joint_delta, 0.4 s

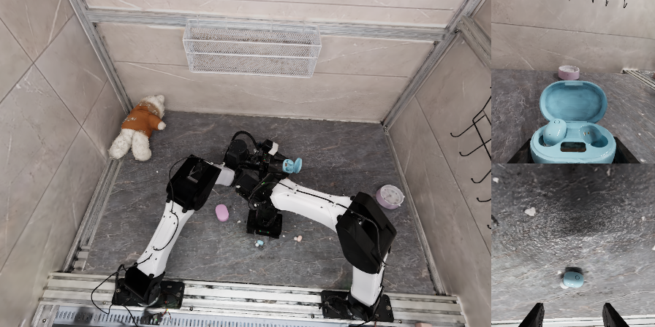R joints 53 112 80 -65 -11 58, 180 -21 53, -22 3 -98, -11 -99 0, 50. L joints -28 149 91 63 70 -10, 418 -98 99, -14 -99 4, -99 15 9, 59. Camera -84 40 869, 55 1 -83, 5 -100 3

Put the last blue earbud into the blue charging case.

R501499503492501504501 L500500500500500500490
